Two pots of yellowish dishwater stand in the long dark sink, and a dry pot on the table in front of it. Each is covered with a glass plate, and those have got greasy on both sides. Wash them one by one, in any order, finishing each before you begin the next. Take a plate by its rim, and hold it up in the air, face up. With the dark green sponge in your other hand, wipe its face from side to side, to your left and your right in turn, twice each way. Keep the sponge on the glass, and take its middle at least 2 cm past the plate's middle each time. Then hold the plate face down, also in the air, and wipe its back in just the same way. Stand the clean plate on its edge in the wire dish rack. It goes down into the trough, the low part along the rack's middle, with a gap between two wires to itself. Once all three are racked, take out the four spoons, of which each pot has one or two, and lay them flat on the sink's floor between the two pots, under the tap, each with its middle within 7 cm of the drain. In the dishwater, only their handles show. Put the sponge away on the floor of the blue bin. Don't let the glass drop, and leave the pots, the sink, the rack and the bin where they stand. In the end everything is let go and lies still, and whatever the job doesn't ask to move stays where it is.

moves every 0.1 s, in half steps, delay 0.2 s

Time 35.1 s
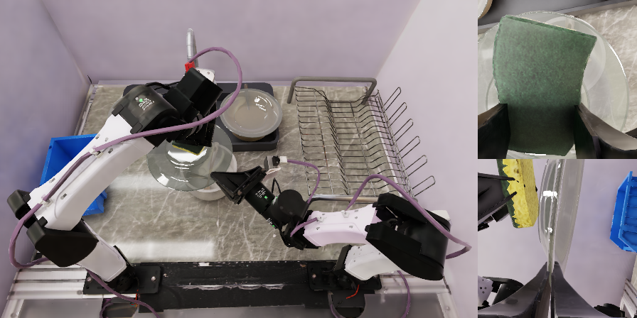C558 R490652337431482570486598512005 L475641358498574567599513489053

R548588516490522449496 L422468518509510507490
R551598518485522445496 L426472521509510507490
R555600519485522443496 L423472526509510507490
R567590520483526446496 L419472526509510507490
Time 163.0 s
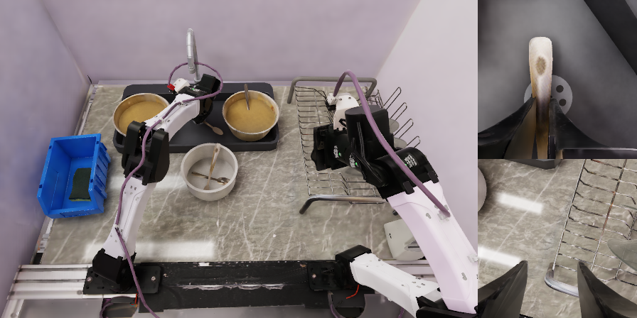C558 R553649350479565573597503526050 L462710427457574552562482577014

R495492509 L493504491497498504490
R495492509 L495498495
R497492506 L498498496
R499494506
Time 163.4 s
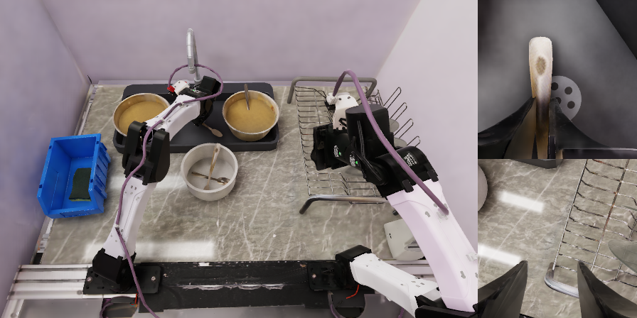C558 R553649351477565573596503527050 L461712425455574550561485578014

R498498502 L500496502
R500498502 L502496502
L502496502
L502496504
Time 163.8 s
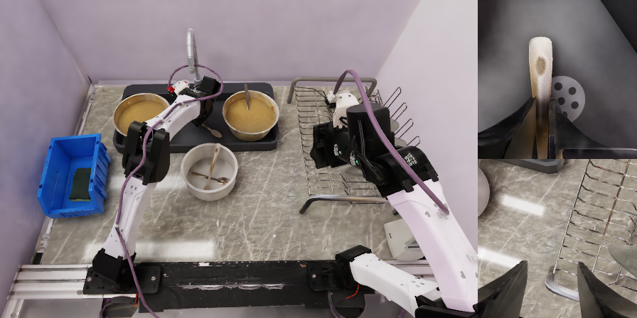C558 R552648351477563574596504527050 L460712425454574549561486578014

L502496504
L502496504
L500496504
L500496504502500500514
L500496504502500500512
L500496504502500500510
L500496504
hold
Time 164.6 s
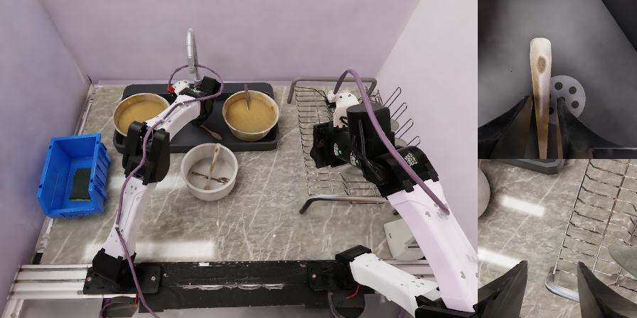C558 R552648352477563574596504527050 L460712425454574549561486578026

hold
L500458500
L500416500
L500406498504498500500
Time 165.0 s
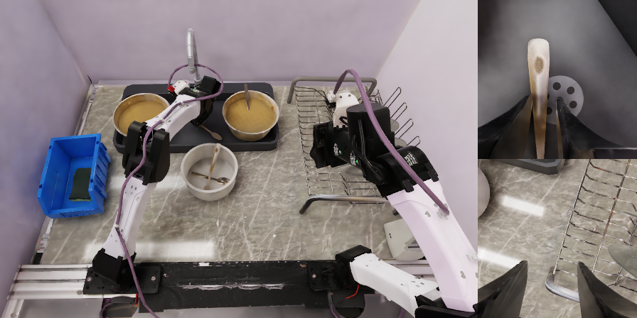C558 R552648352477563574596504527050 L460712425454574550561485578026

L497420490508496501500
L493462473515488506500
L492470467527482507500
L497454474545478505500
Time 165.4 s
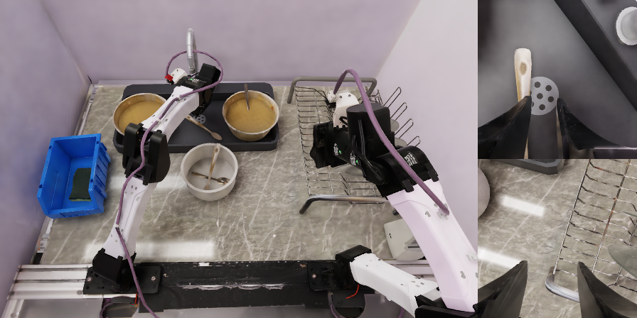C558 R552648352477563574596504527050 L461701427454572553560481578026

L501430494564476500500
L507416509574480499500
L510414513577482501500
L528404519569500506514
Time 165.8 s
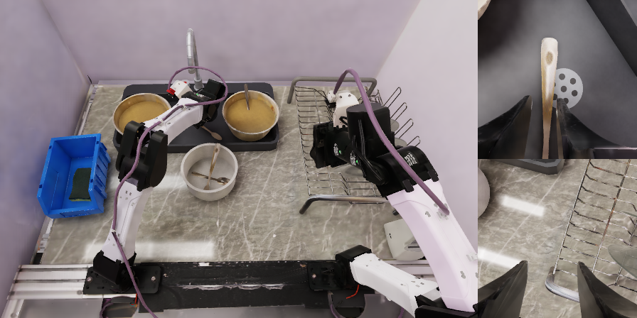C558 R552648352477563574596504527050 L461703420446562556556477580026

L547394522562514511514
L561386525544530517511
L568380528533538522500
L570382528521544526500
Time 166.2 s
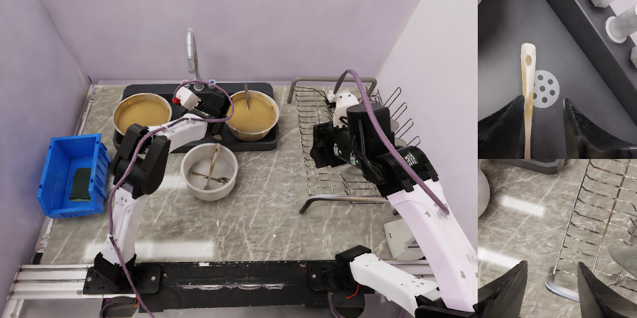C558 R552648352477563574596504527050 L466697421445543571559460570039

L567390522512546531500
L575406519504550532500
L585412520500554532500
L599418522498554531500
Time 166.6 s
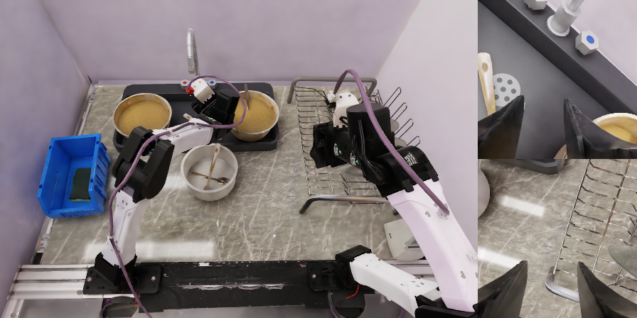C558 R552648352477563574596504527050 L476687424454531583576464555039

L607434521496556533500
L609472517490552533500
L600514510482548534500
L585544506478542535500
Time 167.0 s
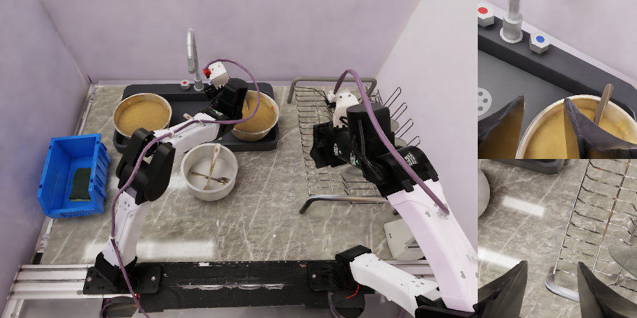C558 R552648352477563574596504527050 L490674428470525592589474536039

L555542501481530527500
L542530501485526522500
L538516501488524516500
L543508505492522513500
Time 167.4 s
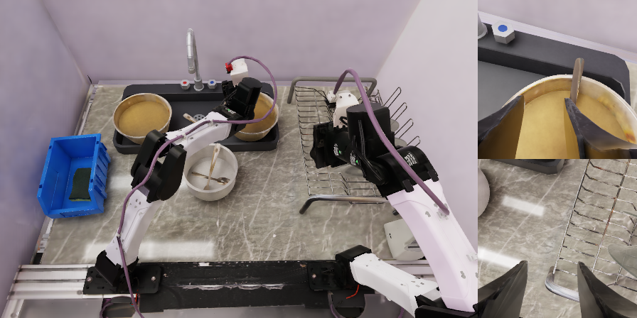C558 R552648351477563574596504527050 L502678429480528594597489523039

L543512503491522511500
L540516499491520511500
L536520498491520509500
L532516498491518509500
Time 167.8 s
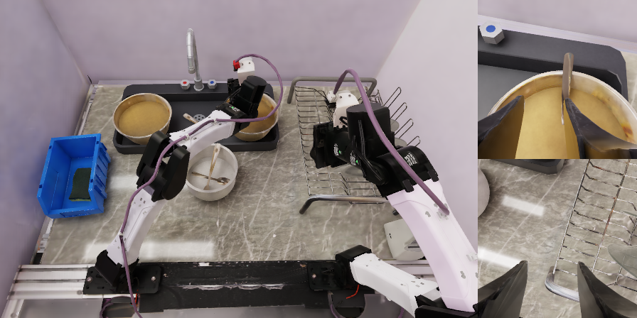C558 R552648351477563574596504527050 L506678430484530594598495518039

L532512500493518507500
L532510500495518507500
L526508499495516505500
L522508499497514504500
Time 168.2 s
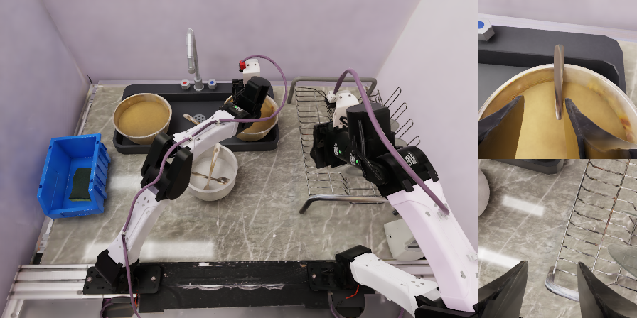C558 R552648351477563574596504527050 L509680430487532594599499514039

L518506500496512502500
L516504500498510500500
L514502500498510500500
L514502500498510500500
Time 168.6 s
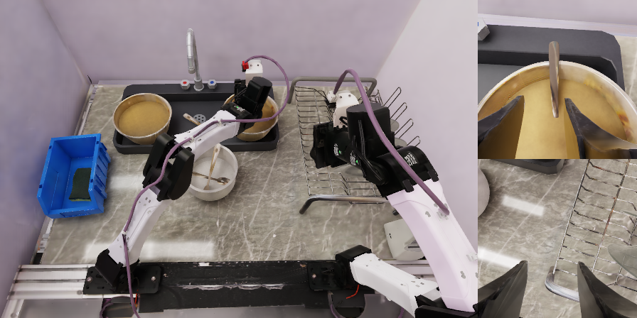C558 R552648351477563574596504527050 L510681430488533594599502512039

L512502501498508500500
L510502501
L506502499
hold
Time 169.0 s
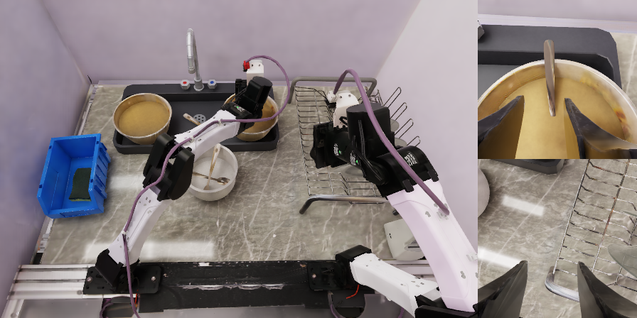C558 R552648351477563574596504527050 L511681430491534594600502509039

hold
hold
hold
hold
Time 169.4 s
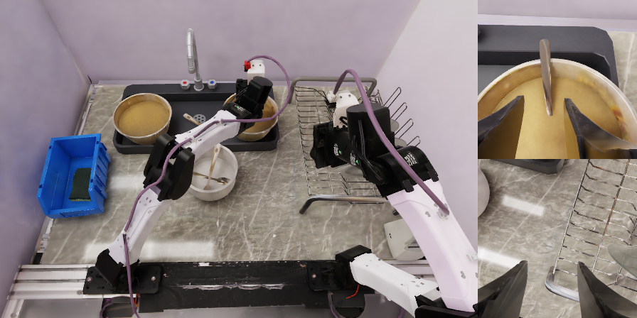C558 R552648351477563574596504527050 L512681430493534594600502507039

L501522506504492500507
L503544512506486499507
L504542514506486499505
L504544516508484499500
L500528518512484497500
L496504521515484492500
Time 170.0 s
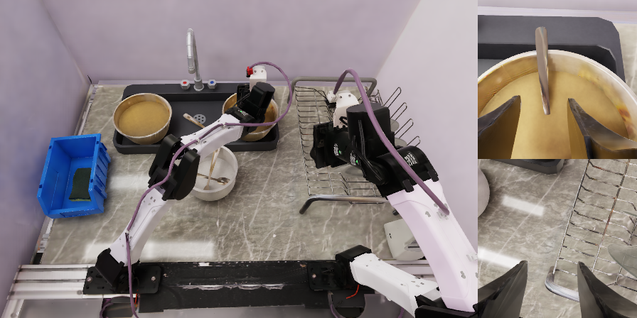C558 R552648351477563574596504527050 L513689430490535593599505509045

L495498523515486492500
L493496521513488492500
L495496521511490491500
L492494517509492493500
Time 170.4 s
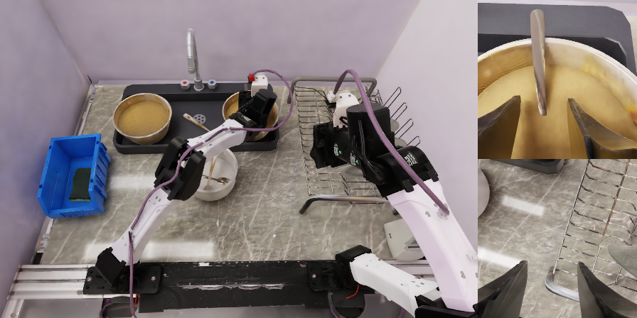C558 R552648351477563574596504527050 L514695432486533593599506513045

L490496517507492493500
L490496519507492493500
L489498522507492493500
L488504520507492493500
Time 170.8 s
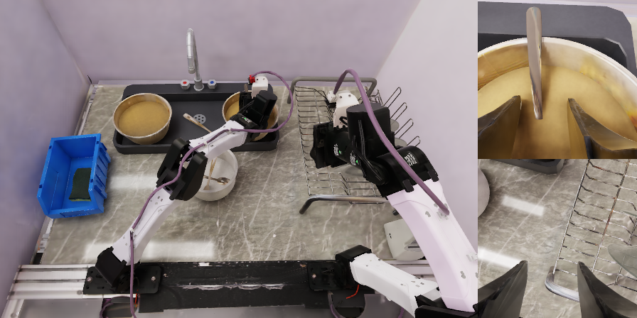C558 R552648351477563574596504527050 L514696433486532593599505513045

L488504518507494495500
L488498516507494493500
L488492516507494493500
L486488514505494495500
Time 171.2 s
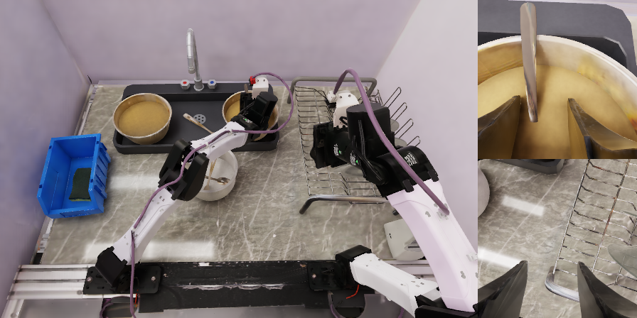C558 R552648351477563574596504527050 L515698434486532594599505513045

L486490514505494495500
L486490514505494495500
L486490514505494495500
L485490512505494495500
L487492512505494495500
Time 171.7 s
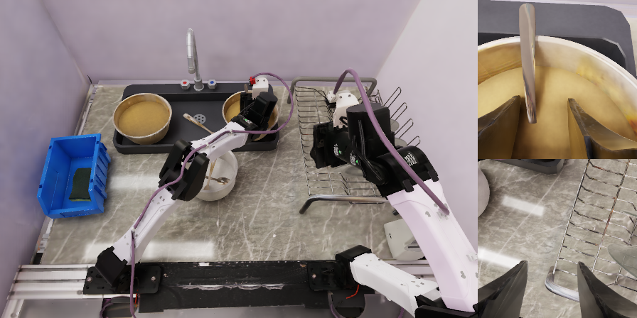C558 R552648351477563574596504527050 L515698434486531594599504514045

L491494507504494498500
L496498502
hold
L503502496
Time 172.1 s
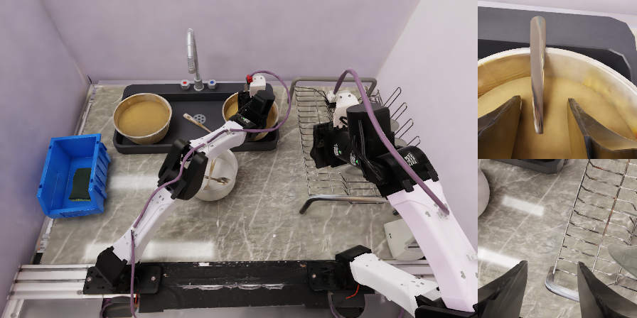C558 R552648351477563574596504527050 L513697436484530594599502516045

L503502496
L503502496
L503502496
L504502498
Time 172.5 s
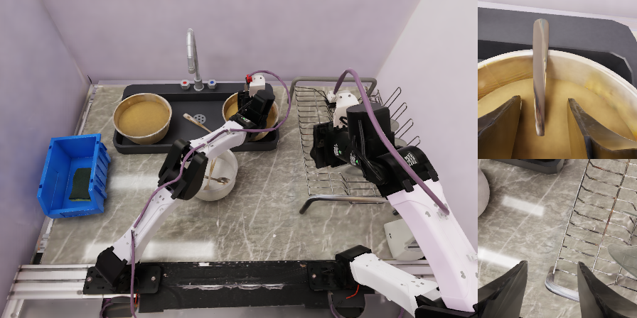C558 R552648351477563574596504527050 L513697436483529594598502517045

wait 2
L500502498498502500460
L500502498498502500460
L500502498498502500466
L502502498498502500491
L502502498498502500491
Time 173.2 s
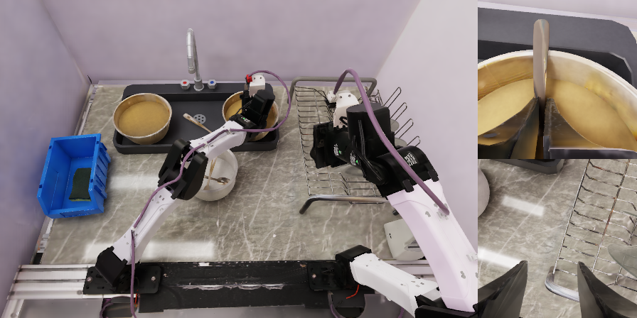C558 R552648351477563574596504527050 L513697436483529594598501517009

L502502498498502500491
L500484500
L500464502
L498444500498506500491
L500424498500510500491
L499404494502514498491
L495372493506516497491
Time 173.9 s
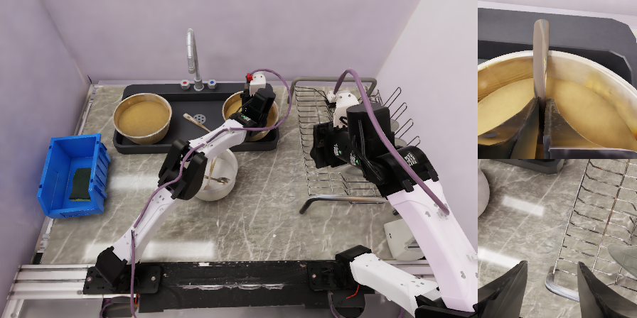C558 R552648351477563574596504527050 L513696436484531594599503516009

L491342491507520495491
L489354495509516495491
L485354496509518495491
L487398496508512497491
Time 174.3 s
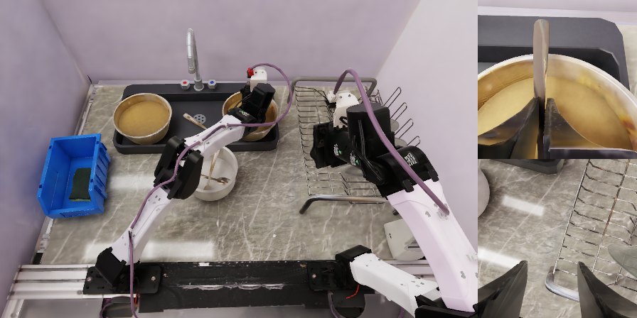C558 R552648351477563574596504527050 L514688434490534594600503509009

L489434495504510501491
L492456497504506501491
L492464497
L492460499
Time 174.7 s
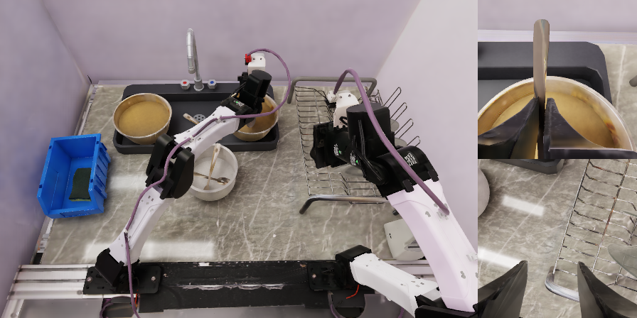C558 R552648351477563574596504527050 L513677434496532595600501504009

L492454499506502499491
L492448501508502497491
L492452501508500497491
L494466503506500497491
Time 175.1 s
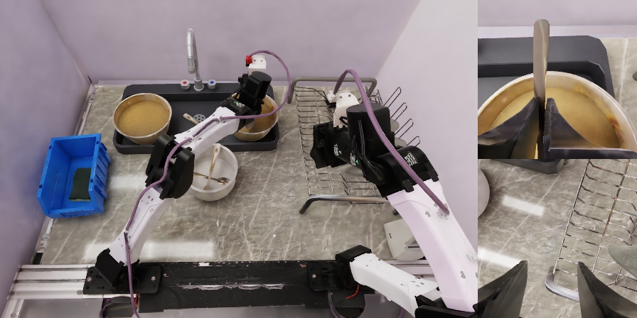C558 R552648351477563574596504527050 L513678433497533594600503502009

L499488504
L502510504
L504516503
L504514503
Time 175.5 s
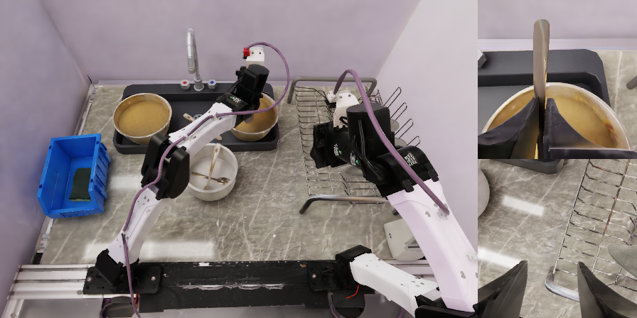C558 R552648351477563574596504527050 L512670433497530595600501502009

L504514503
L504514501
L504514501
L504514501
L504516501
L502516502
L502516502
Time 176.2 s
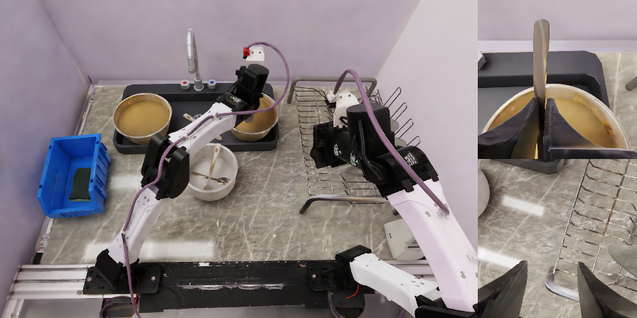C558 R552648351477563574596504527050 L512670433497529596600501502009

L502514500
L502508500
hold
hold
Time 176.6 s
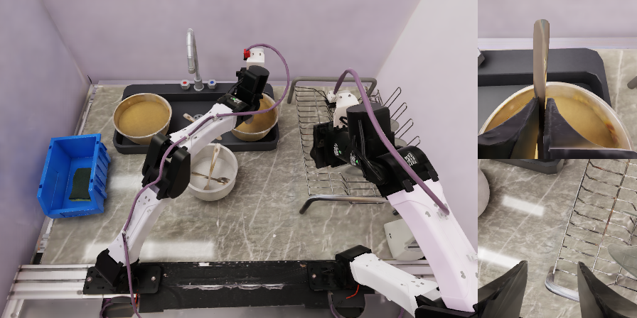C558 R552648351477563574596504527050 L512672434497530595600502502009

hold
L472494489497492490491
L445490481495484478491
L418484470494476470491
L397448468499470460491
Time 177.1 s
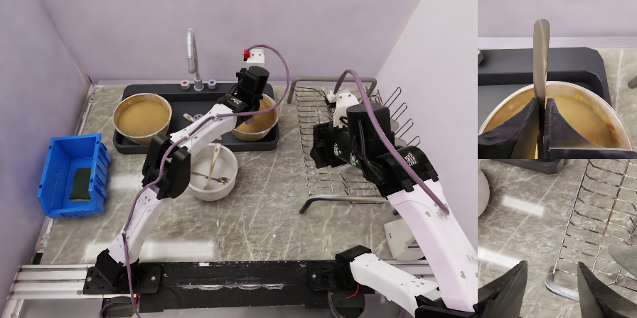C558 R552648351477563574596504527050 L512675433497531595600501503009

L407410477507470459491
L408412469505472461491
L411434465502470464491
L417460462498472468491
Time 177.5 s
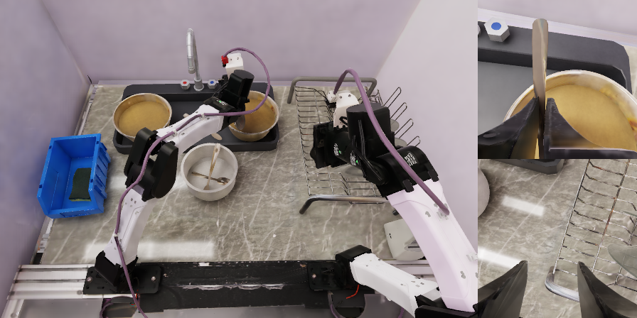C558 R552648351477563574596504527050 L498675430490536593598488515010

L409474465496468468491
L401480466494466470491
L403482466495466472491
L402494470493462479491
